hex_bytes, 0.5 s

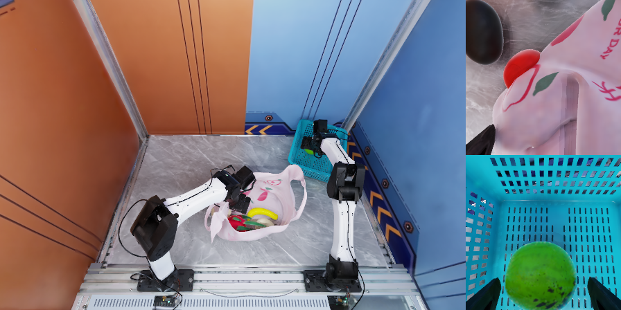R 439 845 741, 21 83 52, 93 -1 -36, 90. L 2 796 386, 4 97 22, 94 4 -33, 95. Camera 905, 1 78 63, 100 -1 0

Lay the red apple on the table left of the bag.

73B7694D18757F87550C49D06FF9F67CC652847000
